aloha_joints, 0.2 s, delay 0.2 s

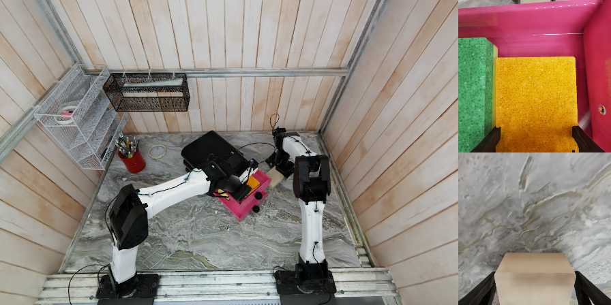R joints 3 134 108 -62 4 51, 460 -292 23, 4 -5 -100, -74 -67 0, 86. L joints -54 115 98 -44 -2 -2, 304 -98 147, 32 -39 -87, -77 -63 0, 60. Camera -123 -49 880, 64 0 -77, -2 -100 -1
[-0.937, 1.999, 1.718, -0.762, -0.026, -0.043, 0.64, 0.057, 2.333, 1.885, -1.077, 0.062, 0.888, 0.91]

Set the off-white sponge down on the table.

[-0.937, 1.991, 1.724, -0.769, -0.022, -0.046, 0.74, 0.056, 2.152, 1.796, -1.093, 0.069, 0.792, 0.91]
